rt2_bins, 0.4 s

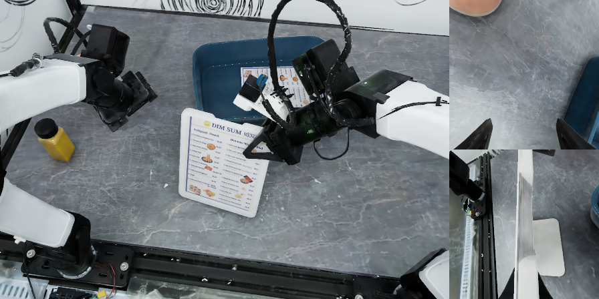R 198 4 164, -10 73 -67, 92 -18 -34, 13. L 326 265 84, 46 -6 -89, 60 -72 36, 69. Camera -141 9 708, 52 7 -85, 13 -99 0

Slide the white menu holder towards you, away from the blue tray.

0 127 127 120 126 129 129 255 113 114 128 103 175 144 76
